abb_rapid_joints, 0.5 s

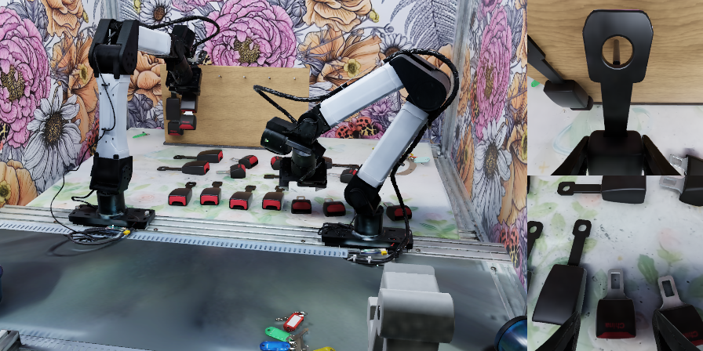R joints 77 62 28 -39 34 65, 139 -143 66, 61 8 -79, 12 -99 -1, 67. L joints -8 102 86 -29 -7 -7, 494 248 210, 72 1 -69, 2 -100 0, 47. Camera -1079 -254 595, 91 16 -38, 17 -99 0
T_ROB_R: MoveAbsJ [77.3,62.2,28.0,-38.8,34.1,64.7], vmax, fine, tool0;
T_ROB_R: g_MoveTo 67.3;
T_ROB_L: MoveAbsJ [-8.3,101.8,86.1,-29.0,-6.8,-7.4], vmax, fine, tool0;
T_ROB_L: g_MoveTo 46.9;

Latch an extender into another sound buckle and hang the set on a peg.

T_ROB_R: g_MoveTo 68.4;
T_ROB_L: MoveAbsJ [-8.3,104.4,86.4,-29.4,-6.5,-7.5], vmax, fine, tool0;
T_ROB_L: g_MoveTo 2.3;
